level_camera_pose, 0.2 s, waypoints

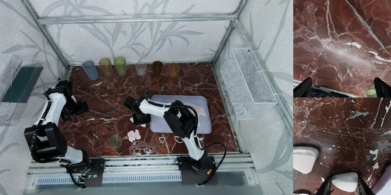R -36 947 376, 1 100 -1, 98 -1 17, 40. L -395 838 380, 1 100 0, 89 0 45, 94. Camera 963, -1 86 51, 100 1 0
R491737344501600499598499517040 L401710345501600500589500545094

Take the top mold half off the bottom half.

R491736344501600499599499517054 L401710345501600500589500545095
